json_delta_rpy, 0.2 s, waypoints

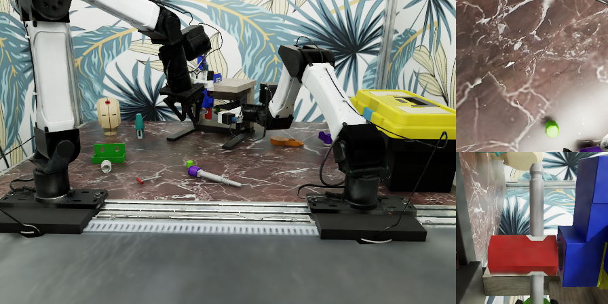R 528 6 94, 33 94 1, 0 -1 100, 17. L 274 66 128, 30 -15 -94, -56 -83 -4, 40. Camera -658 -73 354, 95 4 -32, 4 -100 0

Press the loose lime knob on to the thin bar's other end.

{"right": {"position": {"x": 2.9, "y": -0.4, "z": -0.8}, "rotation": {"roll": -0.6, "pitch": 0.9, "yaw": -0.3}, "grip": 0.00}, "left": {"position": {"x": -16.9, "y": 3.0, "z": -25.0}, "rotation": {"roll": 9.5, "pitch": 13.0, "yaw": -0.5}, "grip": 0.41}}
